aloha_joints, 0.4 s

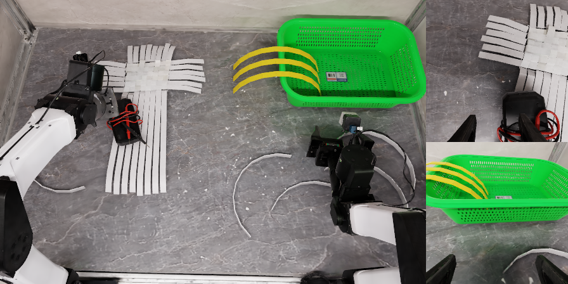R joints 4 89 16 51 12 1, 370 -313 82, 92 -14 -36, -13 -99 7, 88. L joints -9 101 68 -26 -12 -19, 439 273 103, 55 13 -83, 24 -97 0, 46. Camera 4 -2 859, 40 -1 -92, 0 -100 1
[-0.152, 1.763, 1.195, -0.445, -0.213, -0.324, 0.52, 0.073, 1.552, 0.274, 0.898, 0.215, 0.019, 1.00]

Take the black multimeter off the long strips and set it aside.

[-0.383, 1.660, 1.088, -0.509, -0.366, -0.581, 1.00, 0.073, 1.552, 0.274, 0.898, 0.215, 0.019, 1.00]
